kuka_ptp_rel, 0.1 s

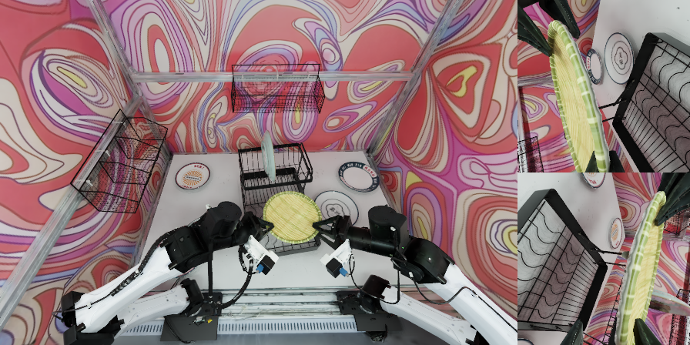R joints 43 37 51 -42 -16 -96, 146 -106 287, 43 78 -45, 26 37 89, 35. L joints -57 52 57 -34 7 93, 153 39 295, 39 -79 -48, -23 42 -88, 5. Camera -117 67 877, 63 0 -77, -1 -100 -1

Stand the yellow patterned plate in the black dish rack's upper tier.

R: PTP_REL {A1 0.07, A2 0.27, A3 0.20, A4 -0.22, A5 -0.05, A6 -0.18}
R: GRIP(16.8)
L: GRIP(0.0)
